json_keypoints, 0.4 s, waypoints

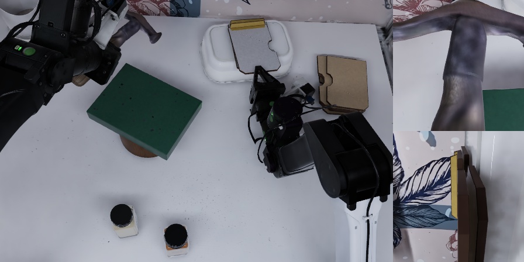R 538 -173 80, 99 16 -4, -4 -1 -100, 5. L 456 158 246, 68 -19 -71, -47 -85 -22, 31. Camera -12 4 833, 45 -3 -89, 1 -100 4
{"right": {"points": [420.0, -192.7, 84.3, 538.7, -173.0, 92.4, 537.8, -173.1, 67.6]}, "left": {"points": [373.9, 180.4, 330.7, 443.9, 135.9, 240.3, 467.8, 179.4, 251.7]}}

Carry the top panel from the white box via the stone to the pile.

{"right": {"points": [341.0, -162.9, 188.3, 441.1, -96.3, 195.2, 440.6, -96.6, 175.2]}, "left": {"points": [373.9, 180.5, 330.7, 451.0, 148.9, 243.7, 460.6, 166.4, 248.3]}}
